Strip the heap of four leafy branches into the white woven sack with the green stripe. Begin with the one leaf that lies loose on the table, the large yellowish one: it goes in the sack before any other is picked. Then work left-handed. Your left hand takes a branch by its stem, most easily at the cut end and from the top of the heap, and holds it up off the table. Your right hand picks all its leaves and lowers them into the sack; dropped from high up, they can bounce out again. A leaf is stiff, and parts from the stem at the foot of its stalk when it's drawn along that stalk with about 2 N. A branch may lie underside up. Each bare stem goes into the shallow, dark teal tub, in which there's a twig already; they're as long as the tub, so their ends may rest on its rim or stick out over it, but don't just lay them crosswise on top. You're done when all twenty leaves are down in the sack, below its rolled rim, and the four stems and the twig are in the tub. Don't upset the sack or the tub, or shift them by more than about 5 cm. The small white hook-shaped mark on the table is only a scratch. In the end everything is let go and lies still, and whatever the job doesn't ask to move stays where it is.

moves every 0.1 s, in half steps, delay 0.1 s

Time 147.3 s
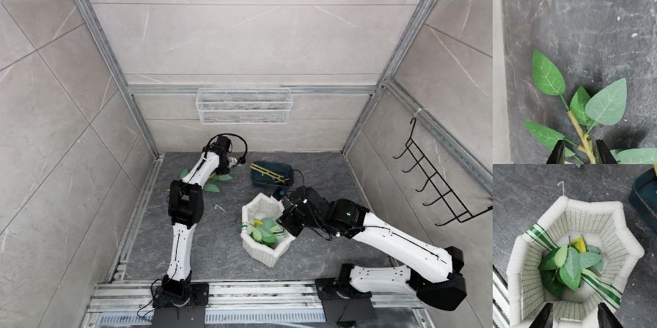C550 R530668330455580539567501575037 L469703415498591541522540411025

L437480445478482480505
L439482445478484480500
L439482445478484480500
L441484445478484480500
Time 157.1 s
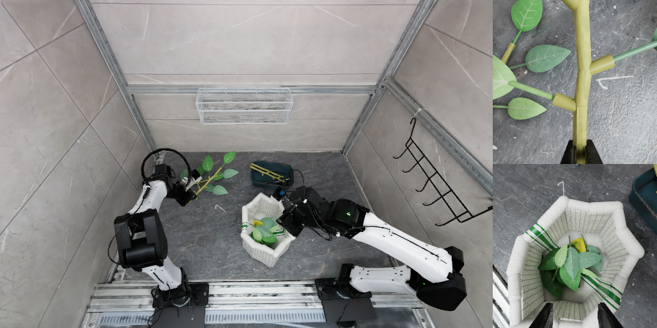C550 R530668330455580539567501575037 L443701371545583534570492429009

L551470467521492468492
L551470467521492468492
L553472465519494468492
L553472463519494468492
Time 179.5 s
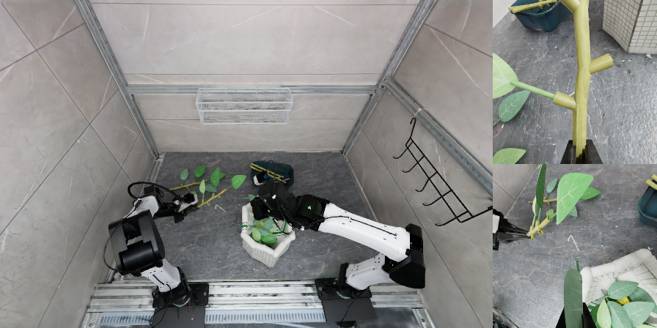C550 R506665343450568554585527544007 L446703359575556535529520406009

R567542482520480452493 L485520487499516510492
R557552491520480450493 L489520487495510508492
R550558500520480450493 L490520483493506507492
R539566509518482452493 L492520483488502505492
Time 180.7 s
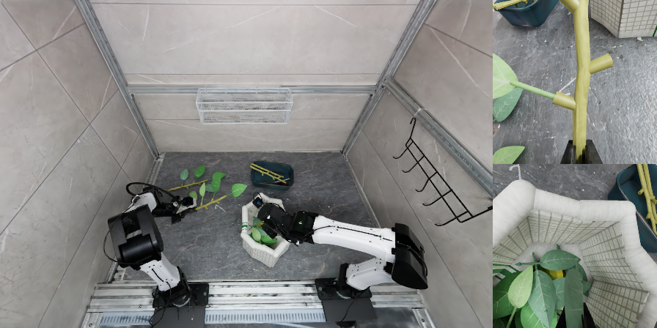C550 R521694343479577560571470564007 L444705358575559530520522405009

R493550509510490475493
R497530508509494483494
R499518506507496487494
R501510506503498492532
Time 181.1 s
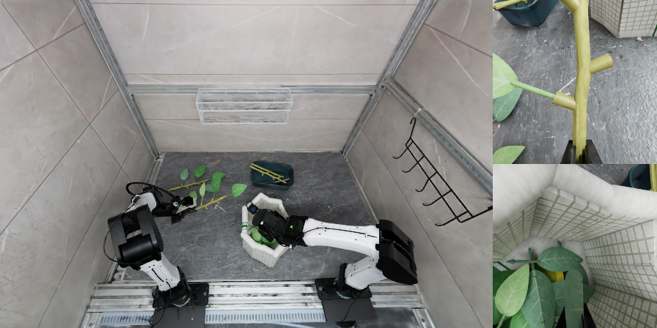C550 R520700343483576562565461565007 L444705358575560530520522405009

R500510504503500492531
R495492508494502505523
R485476515488506519500
R478454518481508532500
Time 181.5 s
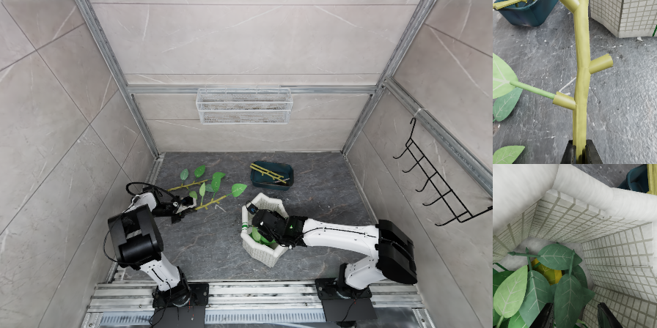C550 R520700343482576562565462566037 L444705358575560530520522405009

R472434519476510542500
R471426515474510548500
R471422509472510551500
R472424506471510553500
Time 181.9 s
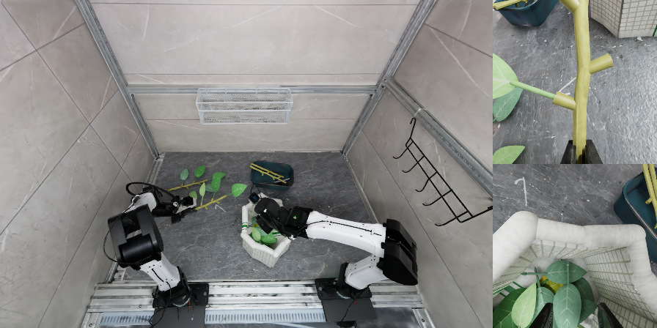C550 R516690347470577557575482564037 L444705358575560530520522405009

R470424507469508553500
R470422507469508553500
R468418505469508553500
R466414505469508553500
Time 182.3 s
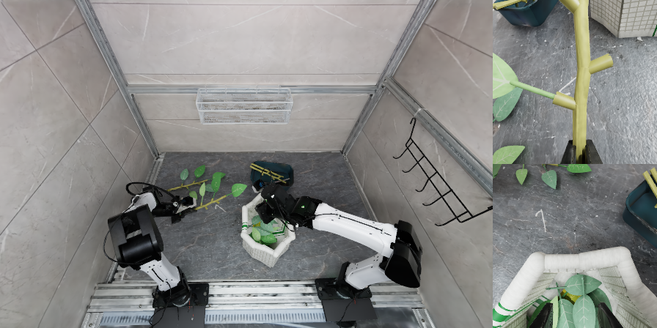C550 R512681350456575550580508560037 L444705358575560530520522405009

R468412505467508553500
R469412509467508553500
R469414511467508553500
R474438504473504539500
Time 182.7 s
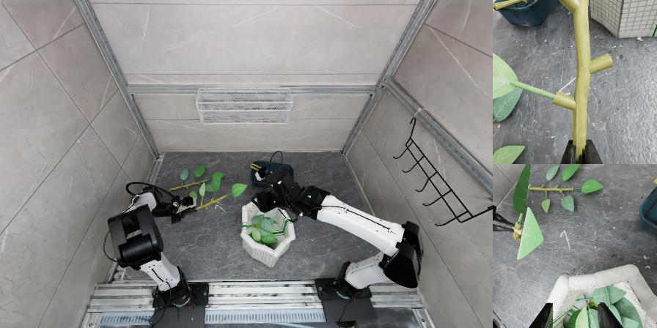C550 R509670353443569544579531553037 L444705358575560530520522405009

R474448506475502534500
R473456510475502532500
R473458516477504532500
R477466514482502526500
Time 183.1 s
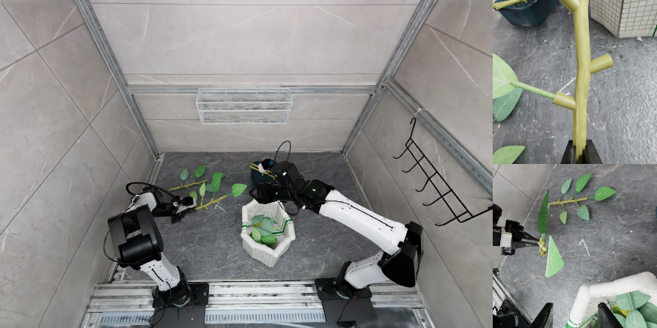C550 R506663355434564540575550544037 L444705358575560530520522405009

R477470516484500523500
R476468518488500523500
R476466524490500523500
R476466522492500523500
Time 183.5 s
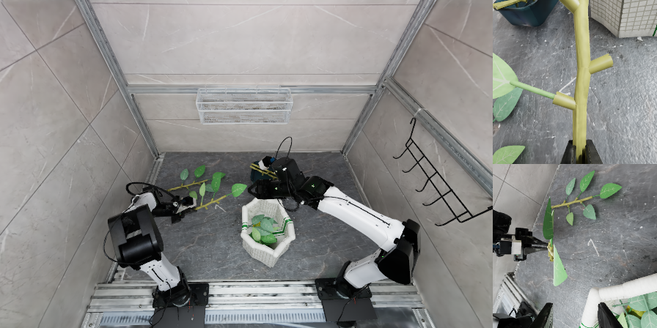C550 R505662357431562536572558538037 L444705358575560530520522405009

R476466522492500523500
R476464522492500523500
R478466522494500521500
R481468518498498518500
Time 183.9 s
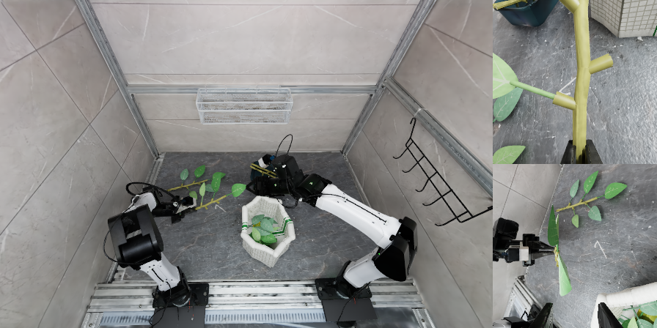C550 R503661358428560535569563534037 L444705358575560530520522405009

R485470513499498514500
R487472511501496512500
R487474511501496510500
R489474511501496510500
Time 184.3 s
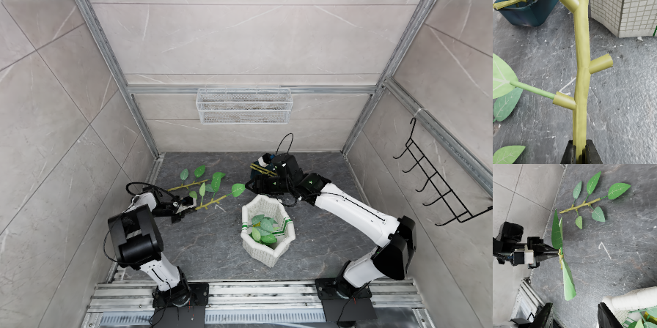C550 R503661359427558534568566533037 L444705358575560530520522405009

R489476511501498510500
R493480509501498508500
R494488503501498506500
R496494502
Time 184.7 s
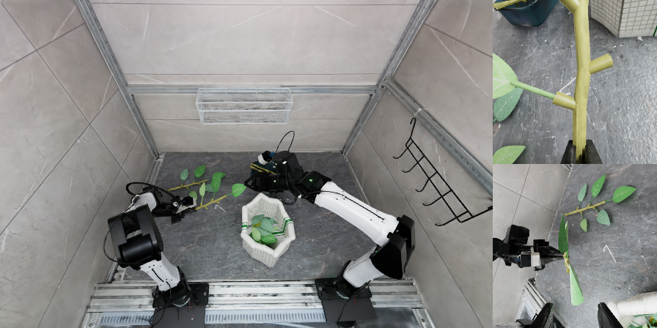C550 R502658360424555534565568533037 L444705358575560530520522405009

R498498500
hold
hold
hold
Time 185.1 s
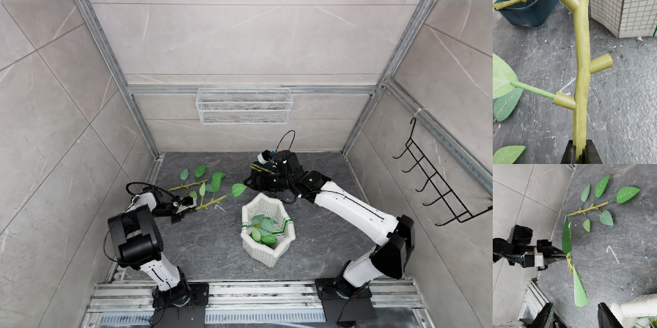C550 R501658360423555533564569534037 L444705358575559530520522405009

R498508502493492495500
R496514502485484491500
R490528499477474486500
R491544487470468481500
R486552473466464479500
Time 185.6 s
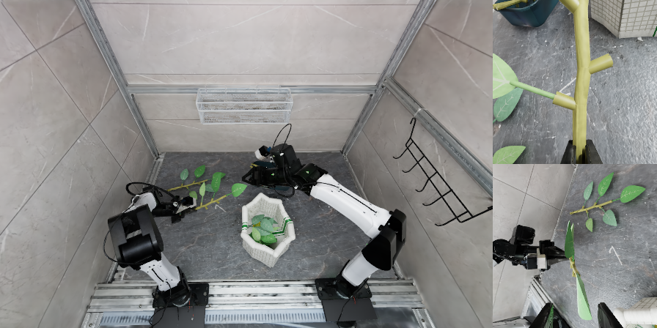C550 R498657365422558525563570534037 L444705358575559530520523405009

R485556465466462479500
R483556461472470482500
R481556462477476486500
R481552464483484489500
